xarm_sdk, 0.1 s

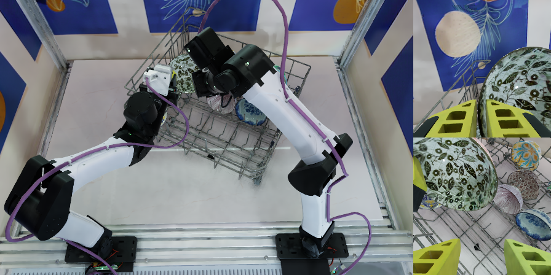R 348 -15 341, 62 17 -77, 30 -95 3, 36. L 415 100 316, 97 -23 8, -22 -97 -11, 6. Camera -179 -4 938, 52 0 -86, -2 -100 -1
right.set_servo_cartesian([348.3, -15.0, 340.7, 177.4, -39.9, 19.0])
right.set_gripper_position(333)
left.set_servo_cartesian([414.6, 99.7, 315.6, -53.6, -82.3, -139.4])
left.set_gripper_position(50)

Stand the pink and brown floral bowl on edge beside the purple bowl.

right.set_servo_cartesian([348.8, -17.4, 339.0, 177.5, -39.6, 18.4])
right.set_gripper_position(335)
left.set_servo_cartesian([393.6, 99.5, 326.1, -32.8, -81.2, -163.0])
left.set_gripper_position(0)
